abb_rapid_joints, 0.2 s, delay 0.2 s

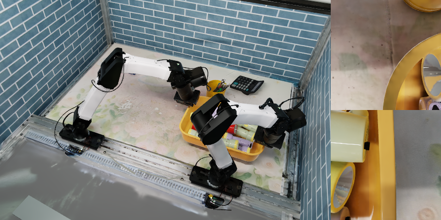R joints -51 67 44 -52 -20 -44, 187 -444 105, 41 3 -91, -6 -100 -6, 8. L joints -59 124 106 -51 -14 -55, 287 -105 103, 37 -16 -91, -7 -99 15, 8. Camera -590 -328 992, 65 26 -72, 37 -93 0
T_ROB_R: MoveAbsJ [-51.1,67.4,44.1,-51.7,-19.6,-43.7], vmax, fine, tool0;
T_ROB_R: g_MoveTo 7.6;
T_ROB_L: MoveAbsJ [-59.1,124.1,105.5,-51.4,-13.6,-54.5], vmax, fine, tool0;
T_ROB_L: g_MoveTo 7.8;

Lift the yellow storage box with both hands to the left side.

T_ROB_R: MoveAbsJ [-37.9,56.4,45.8,-60.8,-15.1,-30.3], vmax, fine, tool0;
T_ROB_R: g_MoveTo 0.0;
T_ROB_L: MoveAbsJ [-55.2,112.4,96.0,-51.7,-12.3,-50.7], vmax, fine, tool0;
T_ROB_L: g_MoveTo 0.0;
